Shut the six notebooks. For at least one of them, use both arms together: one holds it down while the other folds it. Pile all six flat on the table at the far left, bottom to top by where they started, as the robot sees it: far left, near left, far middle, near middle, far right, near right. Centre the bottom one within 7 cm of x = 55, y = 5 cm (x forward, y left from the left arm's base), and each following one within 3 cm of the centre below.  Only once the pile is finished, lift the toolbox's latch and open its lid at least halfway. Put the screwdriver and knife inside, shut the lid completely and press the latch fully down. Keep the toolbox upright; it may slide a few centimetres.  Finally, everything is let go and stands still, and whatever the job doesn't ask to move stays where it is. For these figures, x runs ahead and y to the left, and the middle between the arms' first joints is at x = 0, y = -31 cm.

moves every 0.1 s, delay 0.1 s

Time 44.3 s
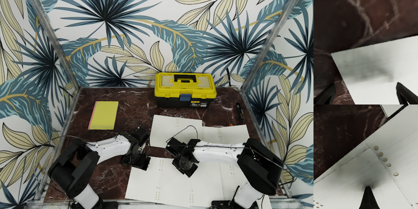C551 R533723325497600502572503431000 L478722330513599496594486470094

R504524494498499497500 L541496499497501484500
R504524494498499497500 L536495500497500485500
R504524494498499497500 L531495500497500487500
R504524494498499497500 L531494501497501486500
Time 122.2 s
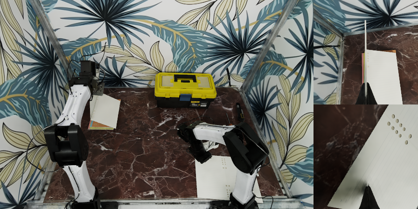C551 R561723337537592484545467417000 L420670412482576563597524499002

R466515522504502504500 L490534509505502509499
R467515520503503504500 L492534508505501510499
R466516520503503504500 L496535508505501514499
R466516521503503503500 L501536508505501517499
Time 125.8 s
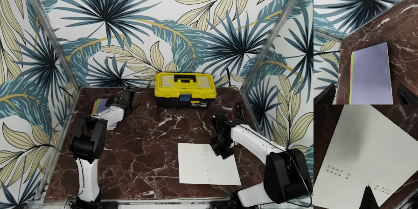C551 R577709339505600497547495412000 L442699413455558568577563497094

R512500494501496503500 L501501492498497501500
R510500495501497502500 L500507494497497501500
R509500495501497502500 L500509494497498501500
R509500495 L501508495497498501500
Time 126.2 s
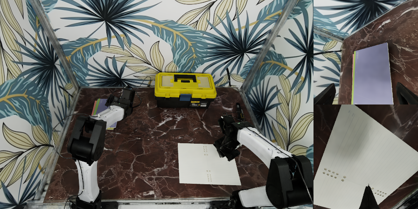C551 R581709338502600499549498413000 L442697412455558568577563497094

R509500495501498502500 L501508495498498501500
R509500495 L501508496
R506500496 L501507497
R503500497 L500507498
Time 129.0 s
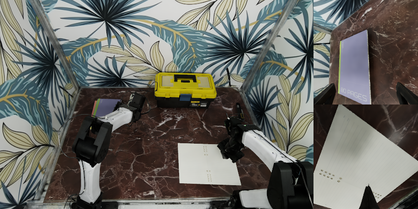C551 R584709337499600500551500414000 L456704401458568560581558492094

L559502446487491479500
L556506444485491479500
L556508442483492480500
L557510442482493480500
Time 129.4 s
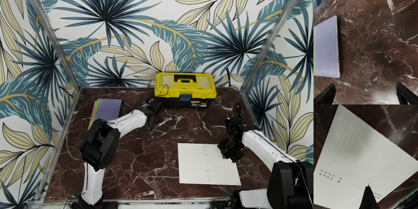C551 R585709337500600500551500414000 L477705385470581551591541489094

L559512441480494481500
L560513441479495482500
R509508498 L560513441478495482500
R517516497 L560512441478496482500
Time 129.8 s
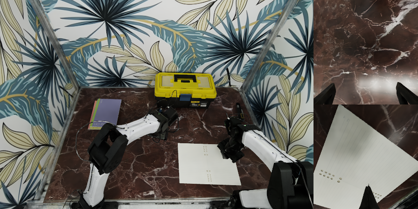C551 R585709337500600500550500414000 L497709368485592536596522485094

R524524496 L560510441478497483500
R525528496 L561510442478498483500
R516526500501496500500 L563509442477500483500
R507524504502495500500 L563508442477501483500
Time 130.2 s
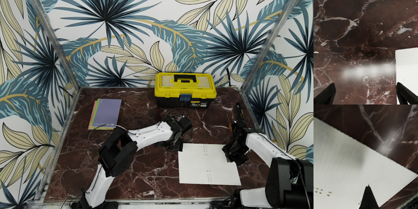C551 R592716334500600497546498411000 L518714351501598519598502482094

R501519506503495500500 L553505451480501486500
R500517505503496500500 L544503460483500488500
R500514504503497500500 L527504476488499492500
R500513504502497501500 L514508488492498495500
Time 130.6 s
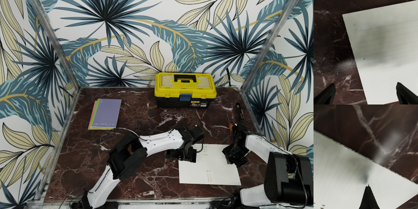C551 R593721334500600498548498412000 L533718336513599501597488480094

R500513501 L507508496495498497500
R499514498 L504509498496499498500
R498515495 L501510498497499499500
R497517493 L499511497497499500500
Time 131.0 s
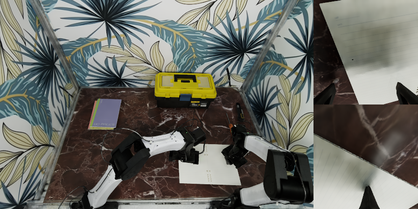C551 R593723335500600499549499413000 L536720335516599499597484481094

R497517493 L498511497497499500500
R497517493 L499510498497499500500
R498517493 L498510498497499500500
R498517493 L499511498497500500500
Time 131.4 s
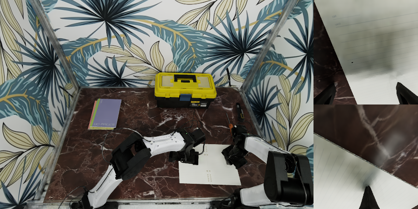C551 R593723335500600500549500413000 L536722335516599498597484481094

R497517493 L499511498497500500500
R497517493 L499511497497500500500
R498517493 L499511497497500500500
R498517493 L499511497497500500500
R497517493 L499511498497500500500
R497517493 L499511498497500500500
R497517493 L499511498497500500500
R498517493 L499511497497500500500
R498517493 L501512497496501501500
R497517493 L504513497495502503500
R497517493 L510513497496502502500
R497517493 L516512498496501500500
R498517493 L520511497497502498500
R498517493 L524510497498502496500
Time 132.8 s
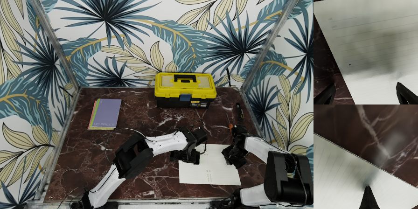C551 R593723335500600500549500413000 L537722335513599497597486481094

R497517493 L535504496499503490500
R497517493 L545499496499503484500
R497517493 L541498497499503485500
R497517493 L540496497499503484500
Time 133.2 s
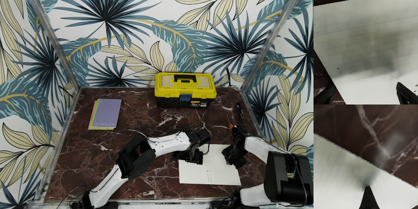C551 R593723335500600500549500413000 L541722335515599498597485480095

R497517493 L542493498499503483500
R497517493 L543489498500504482500
R497517493 L545483499500504481500
R497517493 L546476499500504480500
R497517493 L546472500500504481500
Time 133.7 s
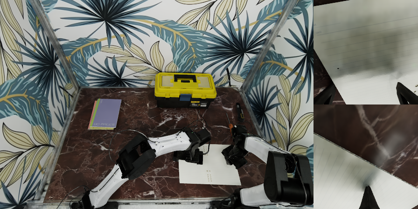C551 R593723335500600501549500413000 L541722336514599498597485481095

R497517493 L545467500500504482500
R496517492498498502500 L545463500501503482500
R495517492498498503500 L544460500503503482500
R494517491498498503500 L543462500506502482500
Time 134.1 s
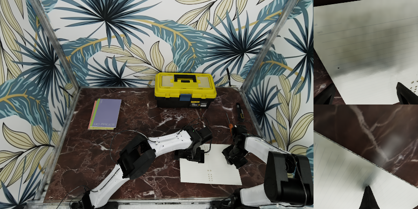C551 R594723335503600501549500413000 L543719336515599498597485481095

R493517491498498504500 L542463499510502482500
R493517491497498504500 L542464498513501482500
R493517491497498504500 L542461497516500480500
R493517491497498504500 L542458496517500479500
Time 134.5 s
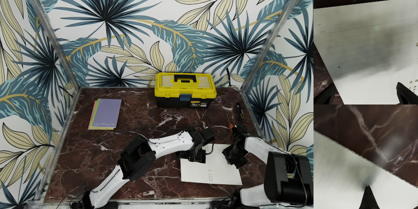C551 R595723335503600502549500413000 L543718336513599505597489481095

R493517491497498504500 L543456496517500478500
R493517490497498504500 L543456495516500478500
R493517491497498504500 L543459494516500478500
R492517491497498504500 L542461494516499478500
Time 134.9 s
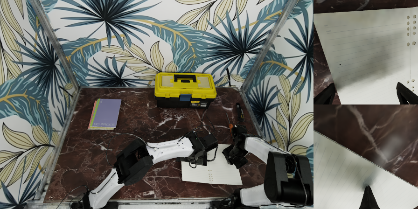C551 R595723335503600502549500413000 L544715336514597519598490480095

R492517491497498504500 L542462494515498477500
R493517491497498504500 L541461494514497475500
R493517490497499504500 L541460493512497473500
R493517490497499504500 L539459493509497470500
